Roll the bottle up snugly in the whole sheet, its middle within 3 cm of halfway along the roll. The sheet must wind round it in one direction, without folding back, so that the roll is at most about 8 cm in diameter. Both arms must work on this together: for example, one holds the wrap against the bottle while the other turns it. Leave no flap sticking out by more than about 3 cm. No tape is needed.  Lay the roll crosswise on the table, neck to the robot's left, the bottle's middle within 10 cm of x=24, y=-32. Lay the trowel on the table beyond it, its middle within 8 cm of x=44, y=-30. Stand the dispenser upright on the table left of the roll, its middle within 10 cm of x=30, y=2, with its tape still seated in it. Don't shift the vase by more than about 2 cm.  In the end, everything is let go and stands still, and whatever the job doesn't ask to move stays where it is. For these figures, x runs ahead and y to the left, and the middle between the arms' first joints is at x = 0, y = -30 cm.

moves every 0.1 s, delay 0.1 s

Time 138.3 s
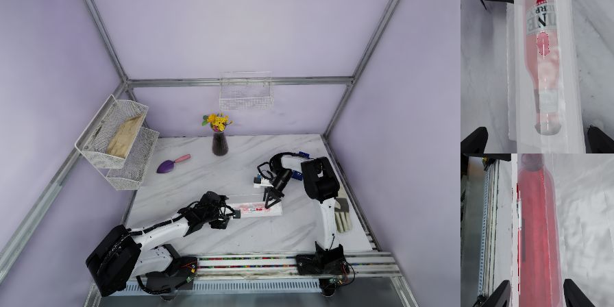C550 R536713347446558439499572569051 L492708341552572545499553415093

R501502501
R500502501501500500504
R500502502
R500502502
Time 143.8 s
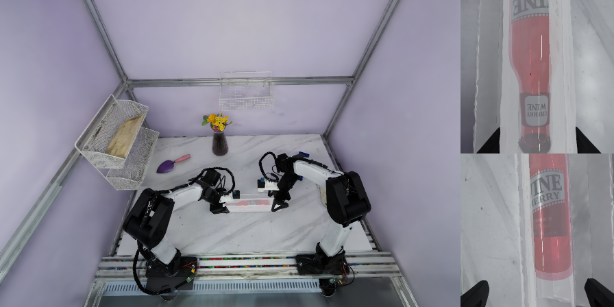C550 R542706347459587474502529596092 L492715348552585500501500400059

R478471509532500515500 L497493470463503499490
R477470509532500516500 L497491469462503499490
R477471507531499516500 L498491468461502499490
R477471506531499516500 L498490467460502499490
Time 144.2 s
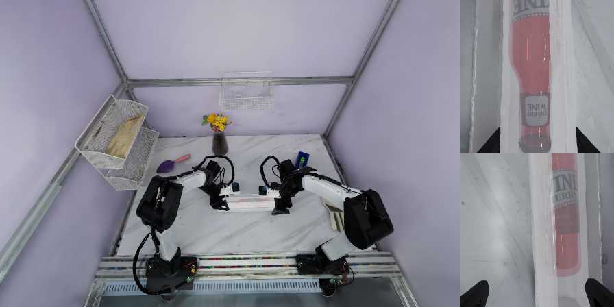C550 R542706345459591498502503600092 L492714350552583481501477403059

R477470506531498515500 L498490467460502499490
R477470504532497515500 L498491467460502499490
R476470502531496516500 L499491467461501499490
R476474502530496516500 L499493468463501500490
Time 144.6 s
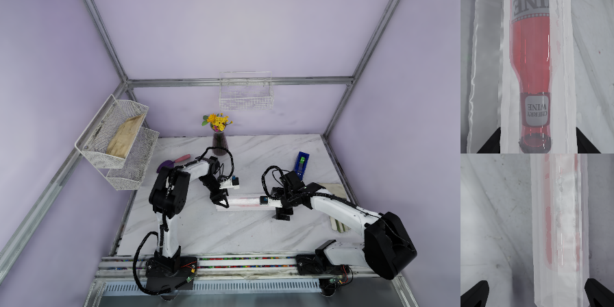C550 R543706342460589522500476597092 L492714352553576462500455411059

R476477502528495516500 L500494470466500500490
R475481503523494516500 L500496473470500501490
R475482503518493515500 L500497476474499501490
R475482502514492515500 L500498478478499501490
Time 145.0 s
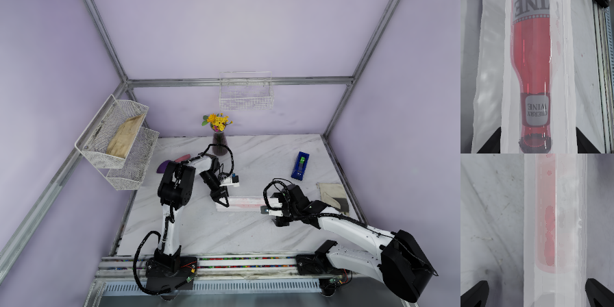C550 R543708342459581543500453588092 L492713351553567449498440420059

R476484499509492514500 L500499479482500502490
R477485496505491513500 L500500480485500502490
R478486494502490512500 L500501481486500502490
R478488492501490512500 L500501482487501502490
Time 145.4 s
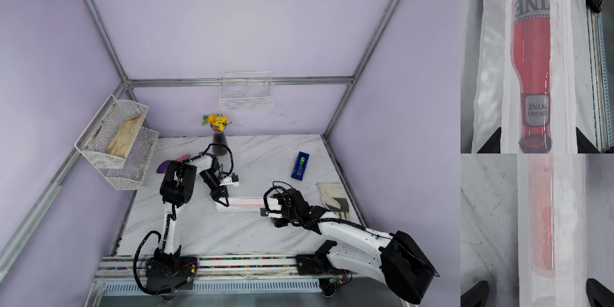C550 R542709343459576550501446584092 L492713351554564445499435424059

R479490492500490511500 L501502482487501502490
R479489491500490511500 L501502482488501502490
R479488491499490511500 L501502482489501502490
R479487490499490511500 L500502482489501502490
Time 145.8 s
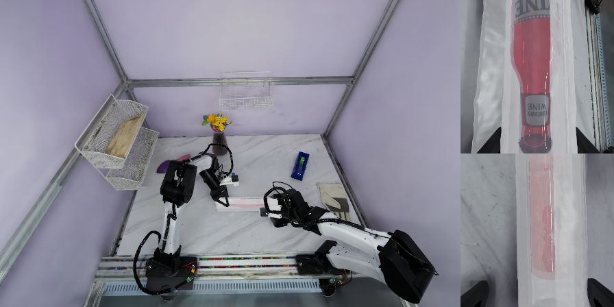C550 R542710344458575551501444583092 L492713351554563445499434425059

R480487490499490510500 L500502483489501502490
R480487490499490510500 L500502482489501502490
R480487490499490510500 L500502484490501502490
R480487490499490510500 L499502485491501502490
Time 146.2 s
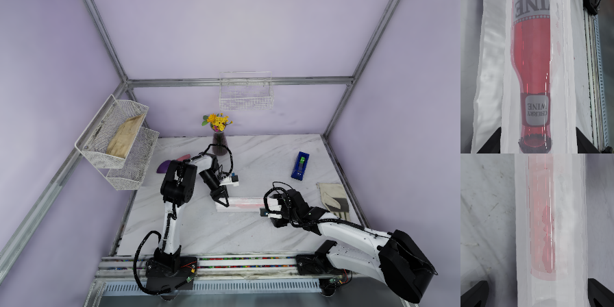C550 R542710344458575551501444583092 L492713350555562444499433426059

R480487491499490510500 L499502486491501502490
R482489492499491509500 L499501486491501502490
R486491494499493508500 L499501487492501502490
R489493496499495506500 L499501487492501502490
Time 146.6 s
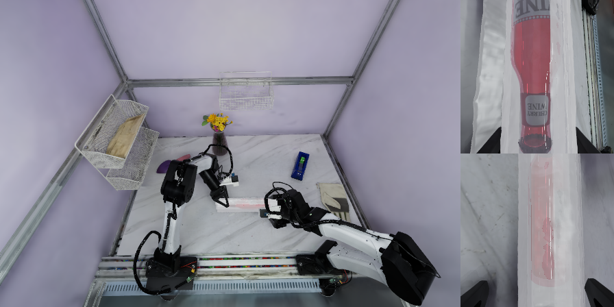C550 R540708342453574548500445583092 L492713350555561443499432427059

R492494498499496504500 L499502487492501502490
R496496501 L499501487492501502490
R498496504 L499501488493501502490
R500496505 L500501490495501502490
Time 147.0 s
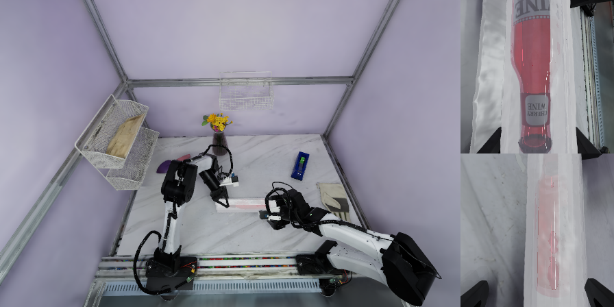C550 R537708340447573544497447585092 L492713349555560442500430428059

R500497505 L499501490495501502490
R501497505 L499501490495501502490
R501497505 L499501490495501502490
R501497504 L499501491496501502490
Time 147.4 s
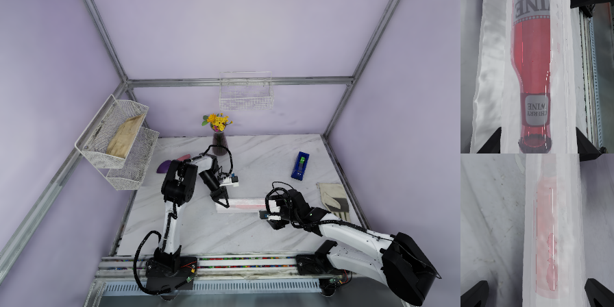C550 R537707340447572544497446584093 L492713349555559441500429429059

R500498503 L499501492497502502490
R501500502 L499501493497502502490
R502501501 L499501493497502502490
L499501493498502502490
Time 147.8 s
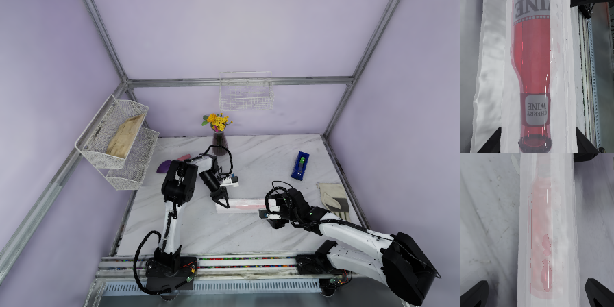C550 R537707341447572545498446584093 L492713348556558441500428430059

L499501494498502502490
L499501494498502502490
L499501494499502502490
L499501495
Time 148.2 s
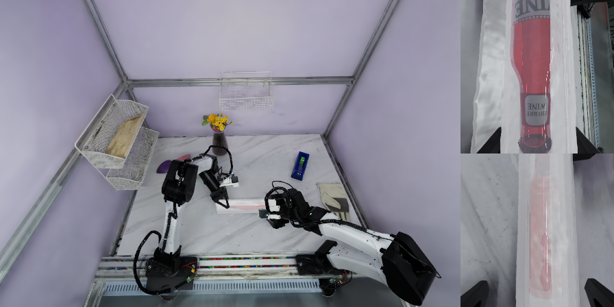C550 R537707341447572545498446584093 L492713348556558440500428431058

L499501495
L499501496
L499501497
L499501497
L499501497
L499500497
L498500498
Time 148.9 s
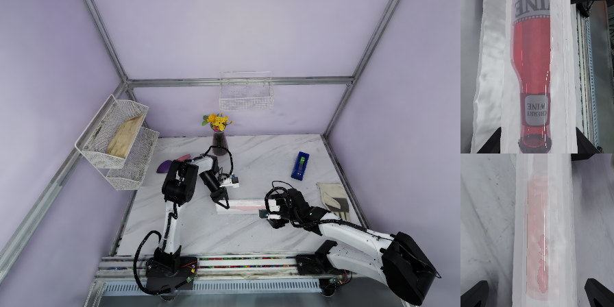C550 R537707341447572545498446584093 L492713347555557439500427431058

L498501498
L498501499
L498500499
L498501499
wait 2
R499500506501500501500
R497498513503499502500
R497502517503499502500
R496505518503498503500
R494505516503498503500
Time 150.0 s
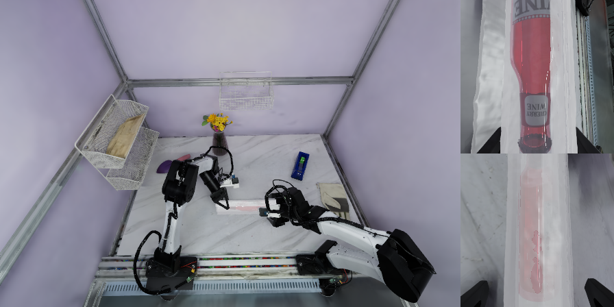C550 R538708344448572546499445584093 L492713347555557439500427431058

R494505512503498503500
R495505508502498502500
R497506506
R499509504500499501500
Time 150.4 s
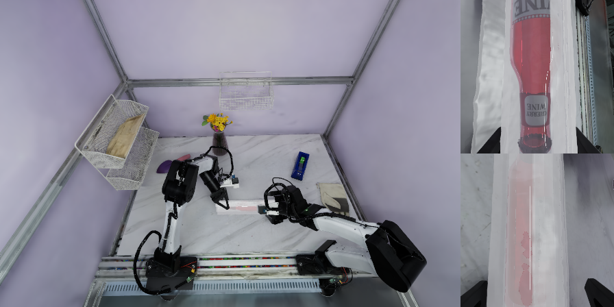C550 R537710347447571547499444583093 L492713347554557439500427432058

R499508502
R500509500498499500500
R502509498
R502509498
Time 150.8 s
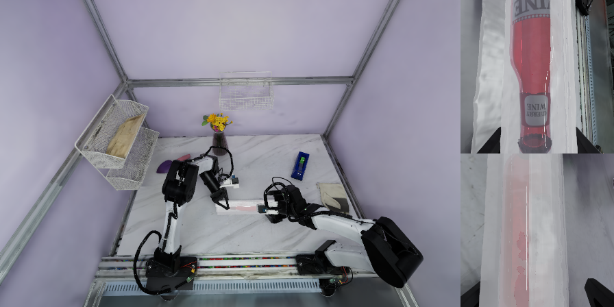C550 R537711349448571547499444583093 L492713347554557439500427432058

R501507498
R500507497
R500506497
R500506497
R500506497
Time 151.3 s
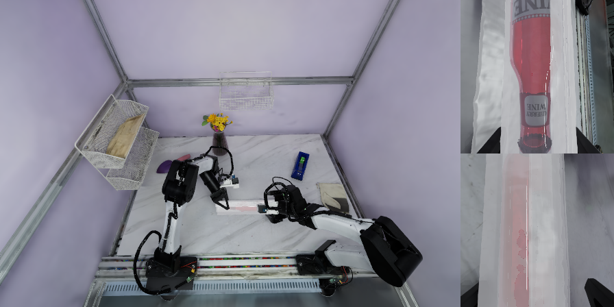C550 R537711349448571547499444583093 L492713347554557438500427432058

R500506498
R500503499
hold
hold
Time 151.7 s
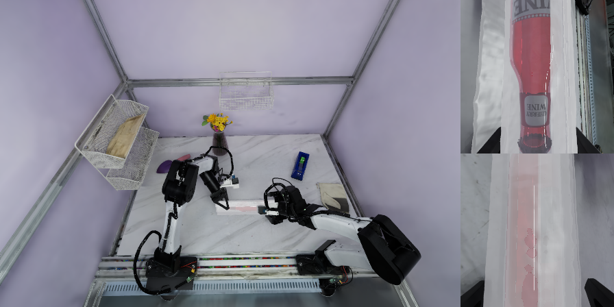C550 R537713348447571546498445584093 L492713346554557438500427432058

hold
hold
hold
R500500499499501500460 L501497501501500500536
R501500499499501500460 L502493500501500500536
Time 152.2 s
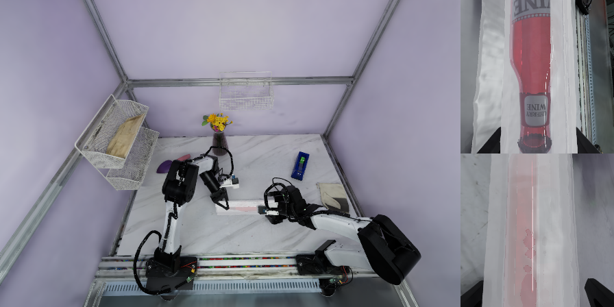C550 R537713348447571546498445584084 L491714346553558438500427432064

R501501498499501500470 L503488501501498499524
R500500500500500500488 L500500500500500500500
R500500500500500500489 L500500500
R500501499499500500490
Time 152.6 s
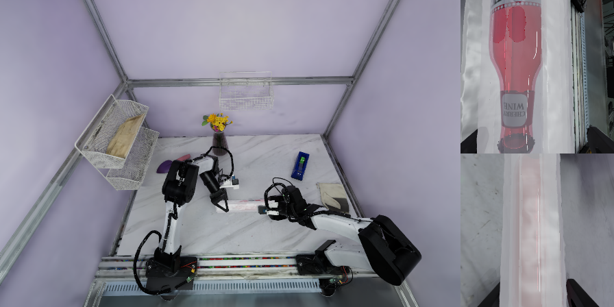C550 R537713348447571546498445583056 L491712344552556436500425434092

R500502499499500500490
hold
L501498503
R501502499499502499490 L502496506501498499500
R501502499 L502493511502498498500
R500502499 L502491517503498498500
R502502500 L502485524506497498500
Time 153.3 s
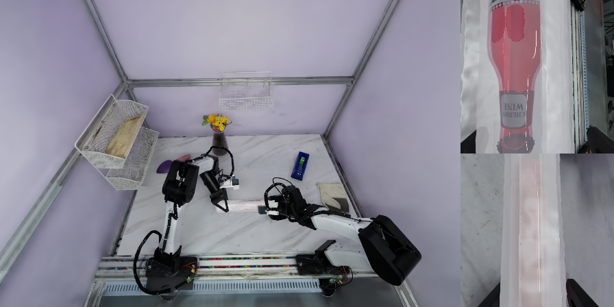C550 R537712348446571546498444583056 L491712344551556435500424435092

R502502500 L502480531510497497500
R502502499498501499490 L503471535515496496500
R501503497 L505461537517495495500
R501505495495500499490 L501459534518492498500
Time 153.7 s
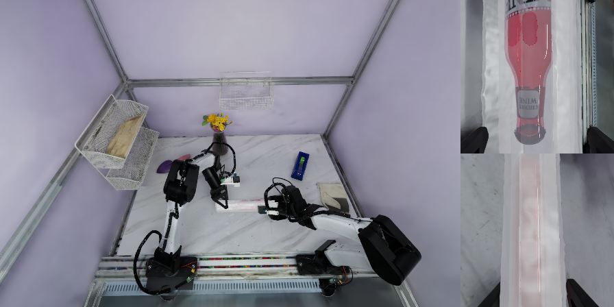C550 R537713348447571546499445583056 L490711350545564438500431428092

R502506492492499499490 L497457532519489501500
R502507491488499498490 L486457532520486503500
R502508490485499498490 L477459535521485504500
R502508489484498498490 L468466536520485505500
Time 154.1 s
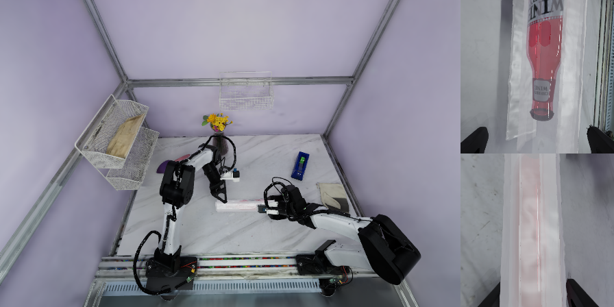C550 R537713348447573544500448585056 L488707357541577451507444417092

R502507488484497499490 L463473535518487505500
R502507487485497499490 L464477533517489504500
R502507487486497499490 L465477532517491503500
R502506487486497499490 L465476532517492502500
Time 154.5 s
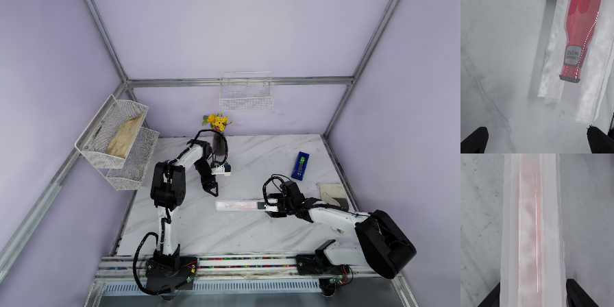C550 R537713348448577537501457590056 L475705365534588467520459411092

R501505487486496499490 L464474532518492502500
R501504487488496499490 L473474527516494500500
R501504488489496500490 L473473529517495499500
R501503488489496500490 L472473531518496499500
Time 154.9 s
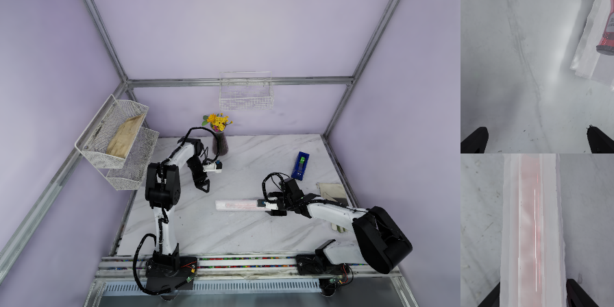C550 R537713348448579532501464593056 L463706372526594477528470409092

R500503489488496500490 L467473535519495499500
R500502489489496500490 L473472533518495498500
R500502490490496500490 L474470535519495498500
R500502491490496500490 L473470538520496498500
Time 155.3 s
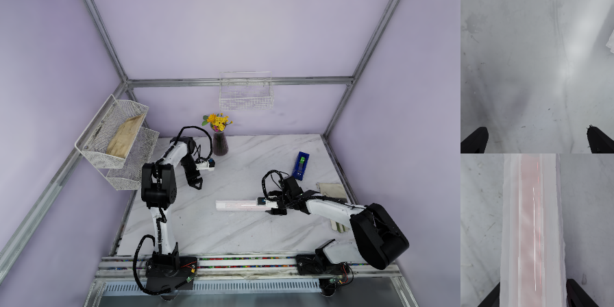C550 R537713348448581527501470595056 L453707378519597485532479408092

R500501492490496500490 L469470541521495498500
R500501491492496500490 L476471535518495497500
R500501492494496500490 L476473535518495498500
R500501493495496501490 L475475538518495498500
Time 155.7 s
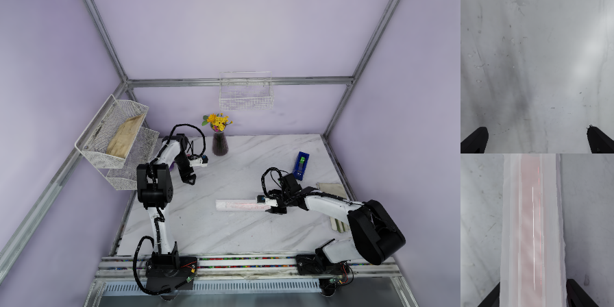C550 R537713349448583523502475597056 L443707385514599495536491407092

R499500495495497501490 L470476542519494499500
R499500495495497501490 L474477537517495498500
R499500495496497501490 L475481538517495499500
R499500496497497501490 L475483540517495500500
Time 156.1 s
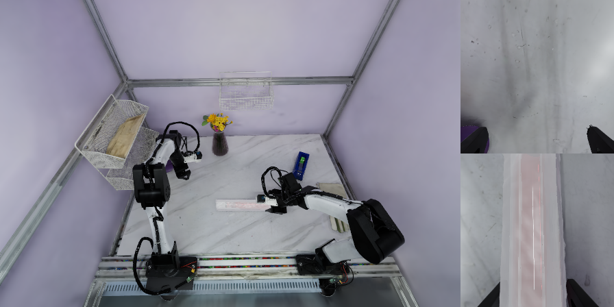C550 R537713349448583521502476597055 L435705392508599506540502408092

R499500496497497501490 L470482546519494501500
R499500497498497501490 L474481541517494499500
R499500496497497500490 L475481541517494499500
R500500496497497500490 L479482539517495499500
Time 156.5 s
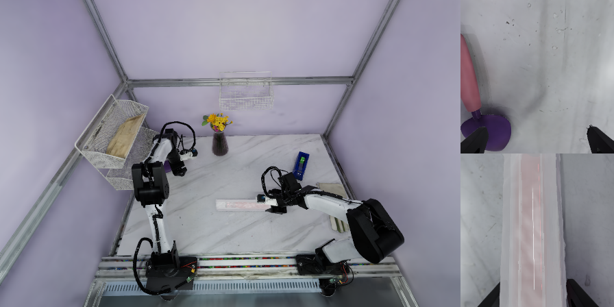C550 R537713349448583521502477597055 L427707400501599513544511411092

R500500496497497500490 L481482539516495499500
R500500496498497500490 L482482535515495499500
R499500496498497501490 L487479530514496497500
R499500496499497501490 L491479527512497496500
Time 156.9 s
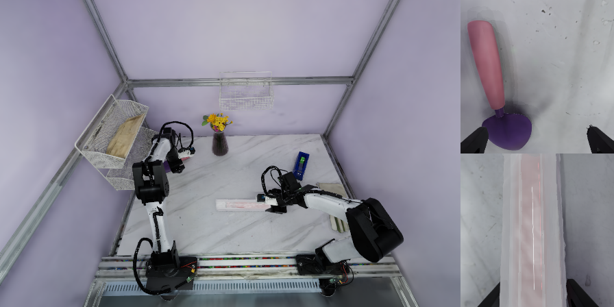C550 R537713349448583520502478597055 L422709406496598519545519413092

R499500496499497501490 L494479527511498494500
R499500497 L495481527511498494500
R499500497 L496482523510498493500
R499500498 L496482522509498493500
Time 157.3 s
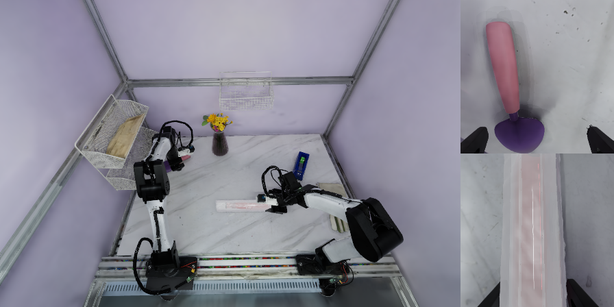C550 R537713349448583519500478598055 L420710410494597521545522414092

R499500498 L496480524510498493500
L496480523509498493500
L497480518508498493500
L497479515508498493500
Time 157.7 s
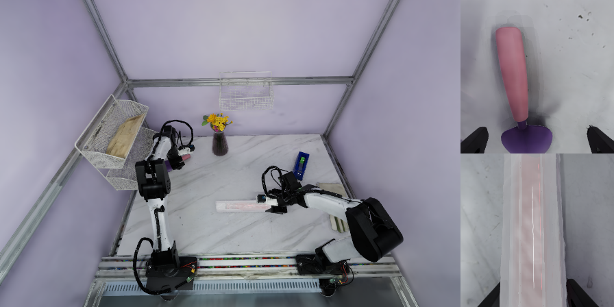C550 R537713348447583518499478598055 L420711414494597523546523414092

L497479512508498493500
L497478511508498493500
L497478511508498493500
L497478511508498493500
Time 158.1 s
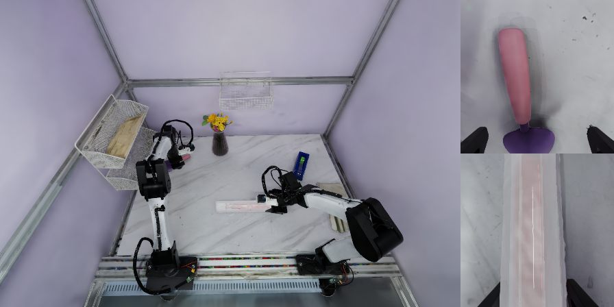C550 R537713348447583518499478598055 L420711415494597523546523414092

L499480510508499493500
L504483508506500493500
L507486506505501494500
L507487505504501496500
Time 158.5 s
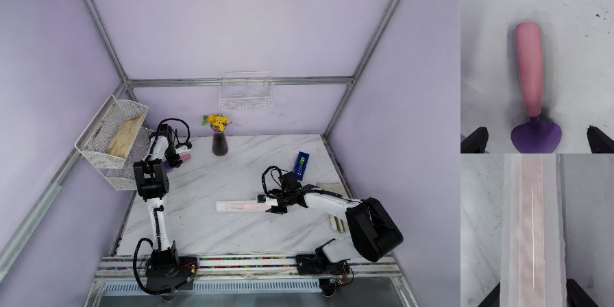C550 R537713348447583518499479598055 L418709416497597526548524416092

L505490503503500498500
L502491502
L501492501
L500494501
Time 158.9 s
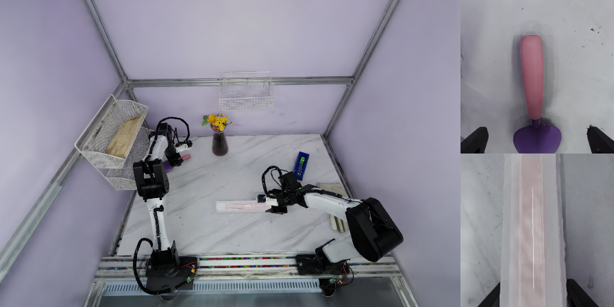C550 R537713348447583518499479598055 L419707417500596528549524416092

L500498501
hold
L500503500
L500503500
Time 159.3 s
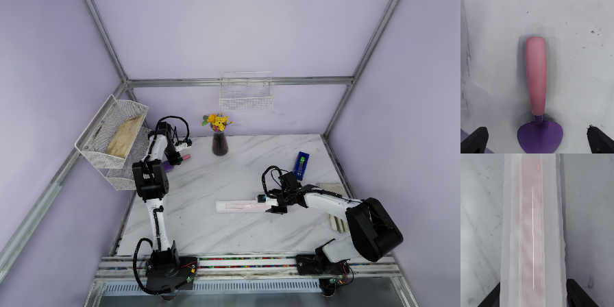C550 R537713348447583518499479598055 L419705418500595530549526417092

L499503500
L499503499
L499503499
L499503499
L499503499
L499503499
R501499501500500499539 L500506500499499501460
R501498501500500499539 L501508502498497501460
R500495502502500500525 L501512503498497501478
R498492505504500500500 L501516504498496501500
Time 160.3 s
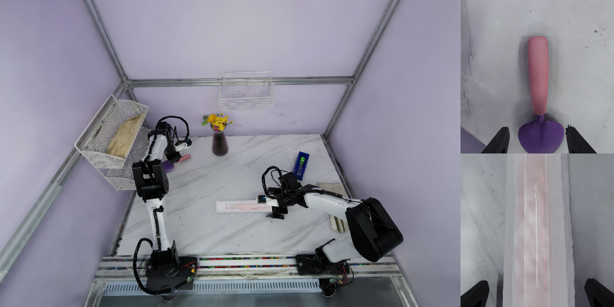C550 R538714347448584516499481598092 L419705418499595530550527418053

R498481501510500501500 L502521505498498501500
R498471496516500501500 L502525506
R498463492521501501500 L502527506
R499461491522503501500 L502528506
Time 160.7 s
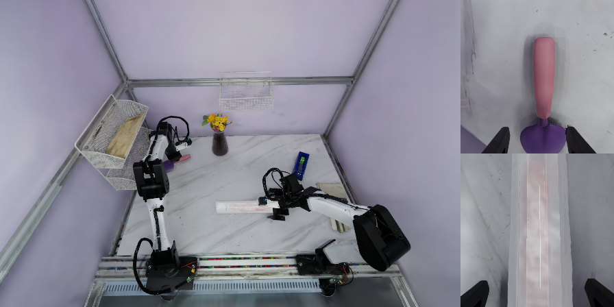C550 R538710344447582521498474597092 L418707419498595531552528419053

R502469497515512502500 L502528506498500500500
R505477503508519503500 L502527506
R508482510503525504500 L503526506
R510483513502527505500 L503528504
